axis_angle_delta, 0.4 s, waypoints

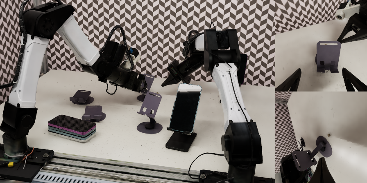R 518 -33 62, 7 75 -66, -2 -66 -75, 0. L 452 69 78, 79 -34 -51, -40 -92 -1, 84. Camera -780 -223 562, 90 21 -38, 22 -97 0

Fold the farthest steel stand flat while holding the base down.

right position: -0.9 0.4 -0.8; rotation: 0.28 0.93 0.24 3.3
left position: -0.6 -0.8 0.7; rotation: -0.42 -0.90 -0.10 14.1; gripper: 8.5
